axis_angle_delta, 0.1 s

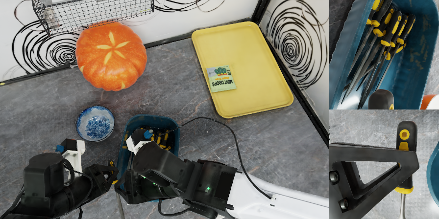R 256 61 170, 27 70 -67, 1 -69 -72, 21. L 305 86 128, 31 -67 -68, -1 -72 70, 14. Camera 148 -3 754, 41 -13 -90, -31 -95 0

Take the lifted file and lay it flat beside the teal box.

right position: -1.5 -4.4 0.7; rotation: -0.77 0.27 0.57 4.8; gripper: 2.2
left position: 0.6 0.9 -0.3; rotation: 1.00 0.06 0.00 4.6; gripper: 0.0
